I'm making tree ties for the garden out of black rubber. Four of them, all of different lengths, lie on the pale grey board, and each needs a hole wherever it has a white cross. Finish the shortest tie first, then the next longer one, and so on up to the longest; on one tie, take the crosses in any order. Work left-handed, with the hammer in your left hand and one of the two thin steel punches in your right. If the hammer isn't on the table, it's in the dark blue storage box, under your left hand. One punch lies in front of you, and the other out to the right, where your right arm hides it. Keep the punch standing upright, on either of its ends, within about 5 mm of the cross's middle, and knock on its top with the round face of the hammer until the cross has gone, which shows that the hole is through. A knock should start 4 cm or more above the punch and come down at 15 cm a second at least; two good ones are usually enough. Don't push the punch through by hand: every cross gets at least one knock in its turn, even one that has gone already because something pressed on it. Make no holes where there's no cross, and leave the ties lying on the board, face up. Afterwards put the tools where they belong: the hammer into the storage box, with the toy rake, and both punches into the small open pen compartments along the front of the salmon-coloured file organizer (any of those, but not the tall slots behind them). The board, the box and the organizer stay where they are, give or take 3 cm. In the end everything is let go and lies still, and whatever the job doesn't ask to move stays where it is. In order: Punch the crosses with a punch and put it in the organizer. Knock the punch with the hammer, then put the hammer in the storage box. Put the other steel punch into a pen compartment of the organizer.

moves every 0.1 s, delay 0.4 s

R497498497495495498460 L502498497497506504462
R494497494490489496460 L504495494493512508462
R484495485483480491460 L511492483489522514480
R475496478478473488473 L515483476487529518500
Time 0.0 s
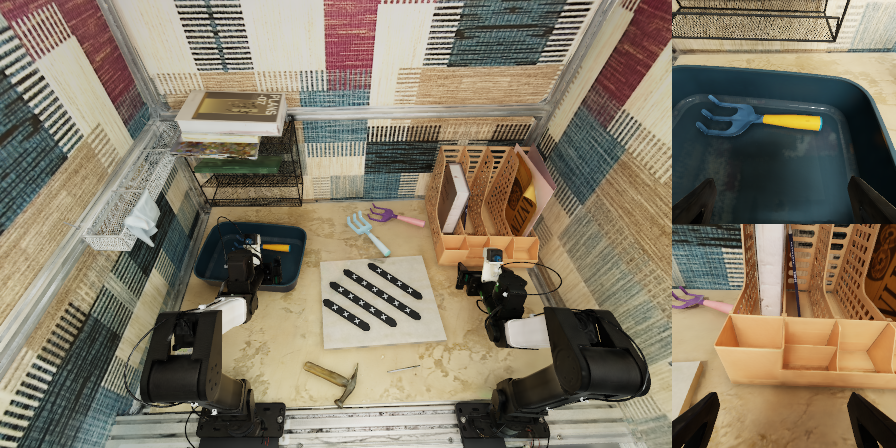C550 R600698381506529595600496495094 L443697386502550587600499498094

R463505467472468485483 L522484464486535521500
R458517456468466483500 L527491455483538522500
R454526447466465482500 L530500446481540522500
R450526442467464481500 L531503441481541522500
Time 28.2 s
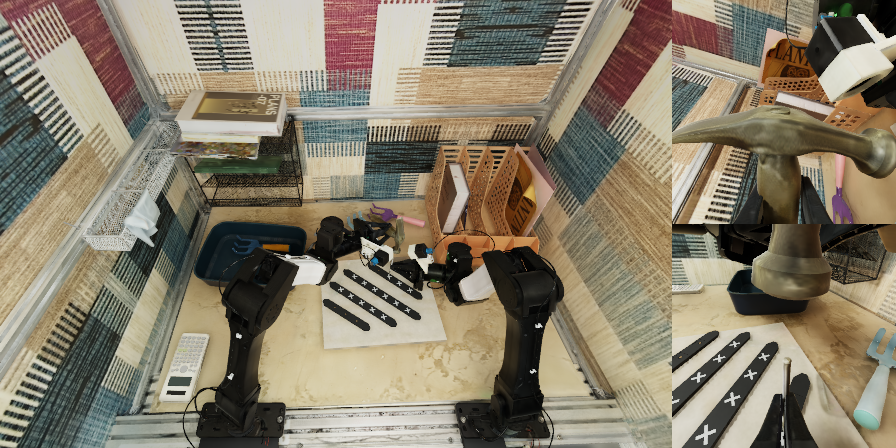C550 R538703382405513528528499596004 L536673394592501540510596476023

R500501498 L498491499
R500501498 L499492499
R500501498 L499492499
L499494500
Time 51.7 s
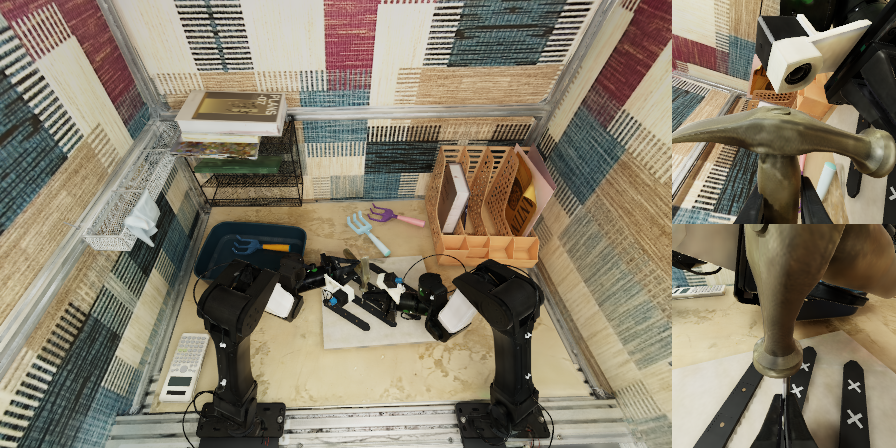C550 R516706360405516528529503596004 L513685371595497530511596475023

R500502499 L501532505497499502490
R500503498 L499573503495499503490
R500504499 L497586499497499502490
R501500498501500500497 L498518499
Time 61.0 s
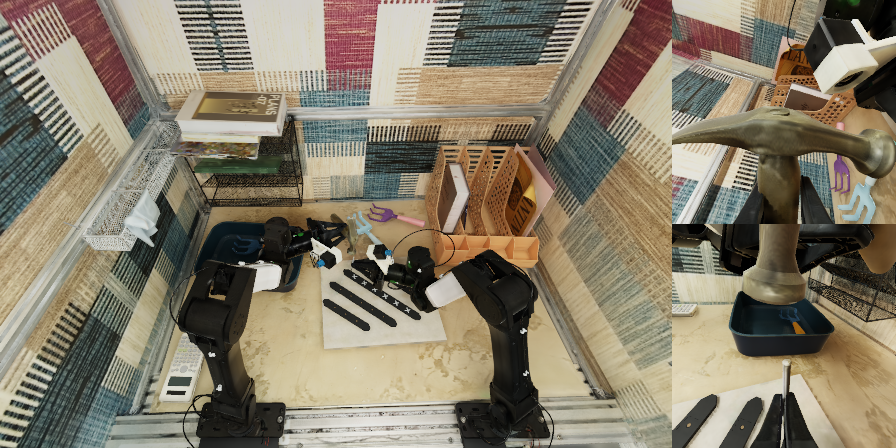C550 R510694381406507532531491595004 L506667390593498537512596475024

R501513497494498498497 L502497507505498500490
R501510497495498498497 L503497507505498500490
R502510497495498498497 L503497506505499500490
R502510497495498498497 L503497506505499500490
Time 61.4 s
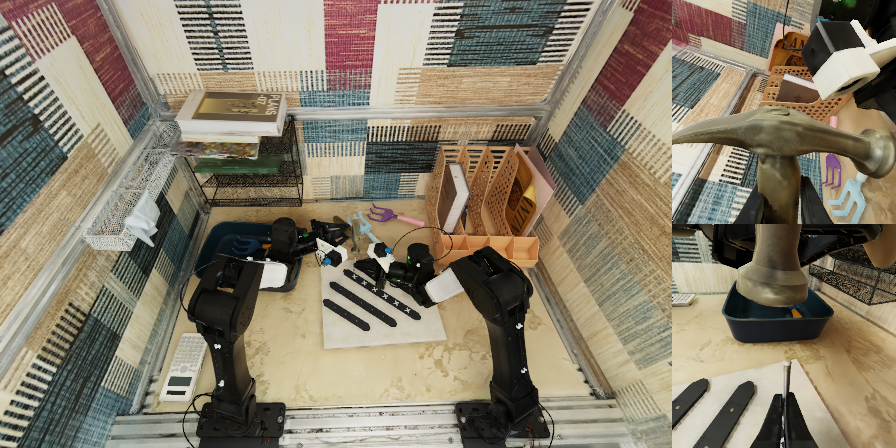C550 R511702382405513530529496596004 L507671392592500539512596473024

R502508498497499499497 L503497505504499500490
R502506499 L502496504504499500490
R502505500 L501496502
R501502500 L501498501
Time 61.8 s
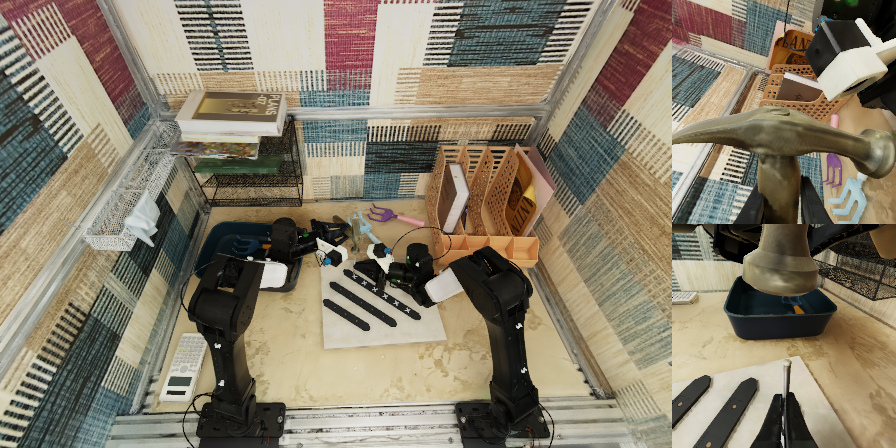C550 R511703382405515528528498596004 L507672393592499540512596474024

hold
hold
hold
hold
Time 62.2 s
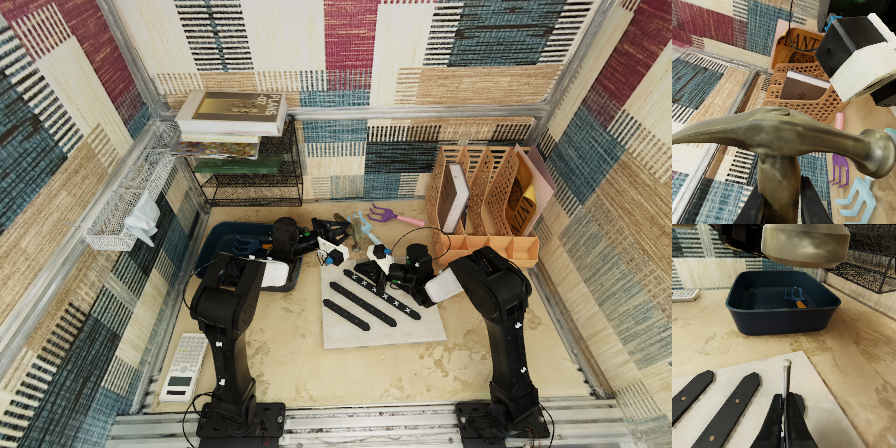C550 R511704382405515527528499596004 L507670394591498541512597478024

hold
R500505501498500499497 L499514499
R500509501497500499497 L499527499
R500509501 L498552496
R500506501 L496571492
R500501502 L497523493
R500501502 L499463496
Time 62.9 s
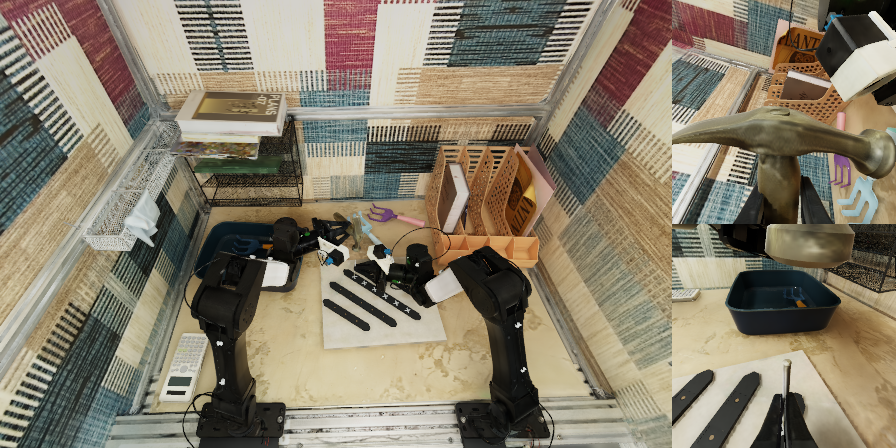C550 R511705382405516527528500596004 L508674395591497541512597479024

R499499502 L499444497
L499433497
L499473498
L499524497496500501490
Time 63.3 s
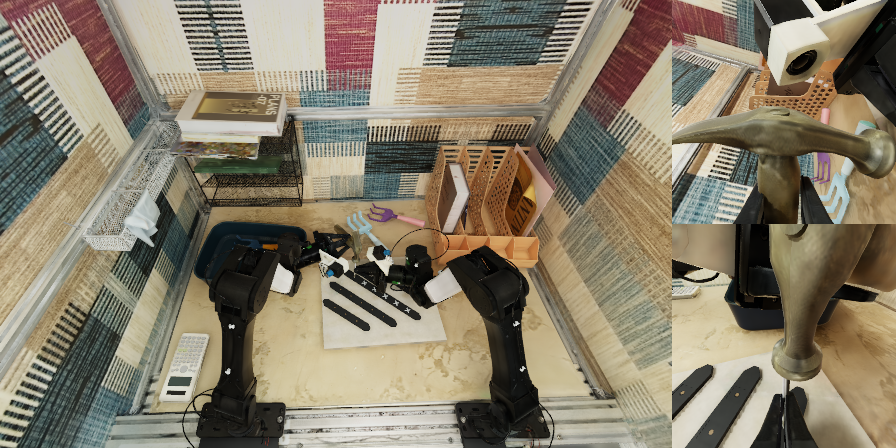C550 R511706382405517527528501596004 L508684394591498541512597477024

L498570495493501502490
L496591492492501502490
R500496499501500500497 L497534492495500501490
R500492499502500501497 L498462495
